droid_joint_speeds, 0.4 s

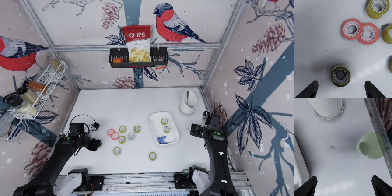R joints -19 55 44 -45 -2 -3, 241 -377 143, 54 -13 -83, -25 -97 -1, 85. L joints 4 57 31 -40 14 29, 222 278 70, 40 -20 -89, -47 -88 -1, 72. Camera -115 -51 886, 64 -1 -77, -2 -100 -1

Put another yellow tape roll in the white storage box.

[0.00, 0.00, 0.00, 0.00, 0.00, 0.00, 0.00, 0.11, 0.05, -0.06, 0.07, -0.01, 0.00, 0.13]
